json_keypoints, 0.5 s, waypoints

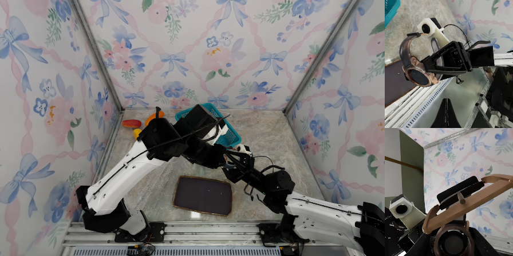R 182 -18 337, 41 83 37, -3 42 -91, 50. L 136 1 389, 7 -70 -71, -53 -63 57, 0. Camera -125 106 871, 63 -2 -77, 0 -100 2
{"right": {"points": [132.5, -118.3, 292.8, 182.8, -33.0, 369.1, 180.6, -3.6, 305.3]}, "left": {"points": [128.2, 85.1, 473.8, 131.0, -5.4, 394.4, 141.8, 7.5, 382.7]}}

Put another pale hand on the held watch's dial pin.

{"right": {"points": [105.8, -130.3, 306.2, 150.4, -62.2, 400.2, 150.9, -22.6, 349.1]}, "left": {"points": [124.3, 80.4, 485.3, 128.5, -15.7, 412.9, 139.8, -4.1, 400.9]}}
